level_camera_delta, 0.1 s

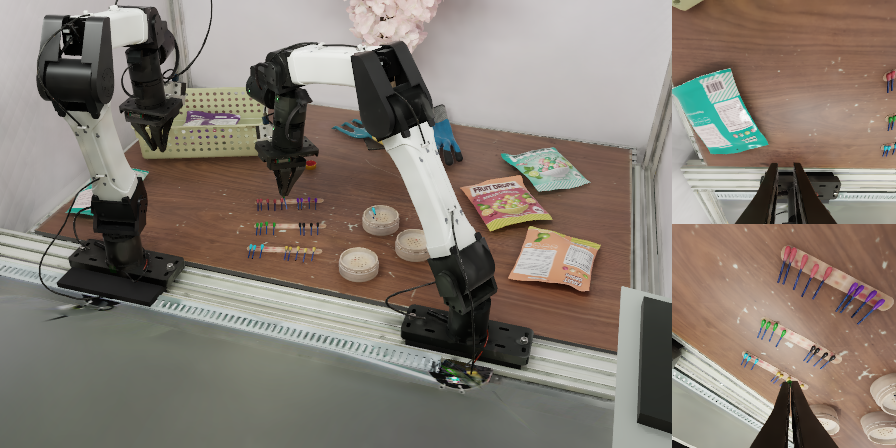R -100 735 1214, -11 99 -5, 88 11 45, 4. L -348 686 1300, 1 100 4, 95 0 -32, 15. Camera 828, 0 56 83, 100 0 0

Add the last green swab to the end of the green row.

R490539495484553488499 L500500500500500500501
